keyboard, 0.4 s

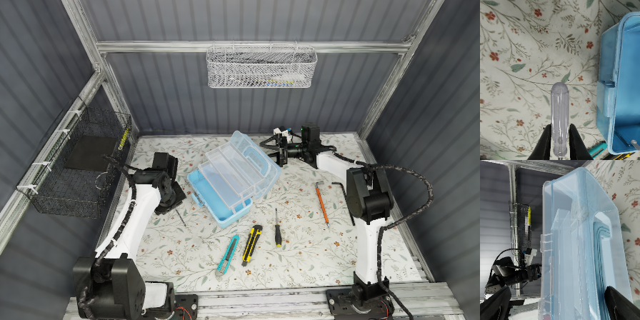R 99 700 613, -98 16 8, 17 98 11, 90. L -225 727 398, -5 96 28, 82 -12 57, 15. Camera 879, 0 77 63, 100 -1 0

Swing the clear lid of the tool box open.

R> d3 f19 w4 i2 l4 L> x15
